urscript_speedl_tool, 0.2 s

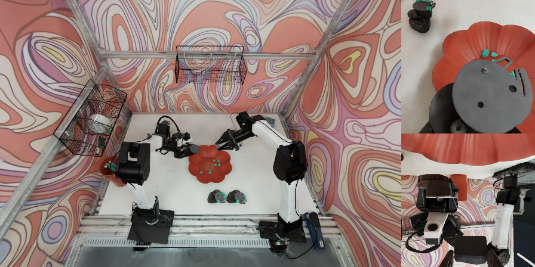R 92 705 465, -88 40 -25, 28 0 -96, 30. L -61 795 497, 84 53 11, 17 -6 -98, 56. Camera 895, 0 79 61, 100 0 0

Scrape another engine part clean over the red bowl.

speedl(in_tool([0.000, 0.000, 0.000, 0.00, 0.00, 0.00]), a=5) # right
rq_move(255) # right
speedl(in_tool([-0.168, -0.130, -0.124, 0.69, 0.07, -0.28]), a=5) # left
rq_move(210) # left
